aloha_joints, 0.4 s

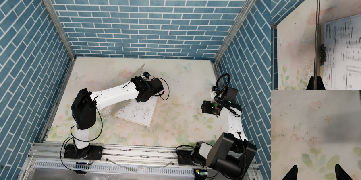R joints -24 65 40 -37 -11 -17, 259 -382 113, 50 -1 -86, -7 -100 -3, 59. L joints -56 109 95 -68 -45 -31, 311 50 190, 65 31 -69, -17 -83 -54, 6. Camera -181 3 906, 56 4 -82, 5 -100 -1
[-0.983, 1.897, 1.653, -1.189, -0.794, -0.542, 0.07, -0.414, 1.134, 0.701, -0.643, -0.195, -0.290, 0.64]

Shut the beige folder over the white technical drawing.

[-1.103, 2.223, 1.744, -1.309, -0.905, -0.769, 0.37, -0.544, 1.090, 0.701, -0.576, -0.341, -0.438, 0.65]
